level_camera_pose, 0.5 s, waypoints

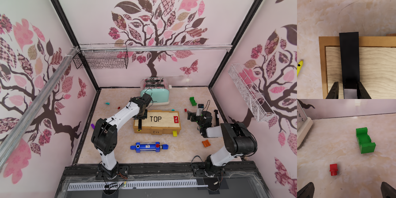R 358 814 531, -6 41 91, 100 8 3, 92. L -73 762 460, -9 96 28, 99 10 -2, 24. Camera 888, -1 77 64, 100 1 0
R589703383494541591600508503092 L482691365491596528599510498024

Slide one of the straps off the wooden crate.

L475691364490596527599512497024
